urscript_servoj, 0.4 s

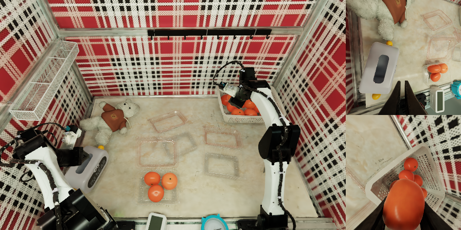R joints 3 131 130 -57 2 -54, 568 -275 177, 53 1 -85, 71 -55 44, 53. L joints 43 74 71 -77 31 41, 229 402 210, 45 -28 -85, -7 -96 27, 10. Camera -120 55 890, 64 0 -77, -1 -100 0
servoj([0.0552, 2.2888, 2.2713, -0.9935, 0.0263, -0.9381]) # right
rq_move(111) # right
servoj([0.7579, 1.2919, 1.2335, -1.3390, 0.5374, 0.7100]) # left
rq_move(227) # left

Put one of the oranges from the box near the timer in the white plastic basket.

servoj([-0.0033, 2.3899, 2.3349, -0.8093, 0.0090, -0.8694]) # right
rq_move(144) # right
rq_move(228) # left
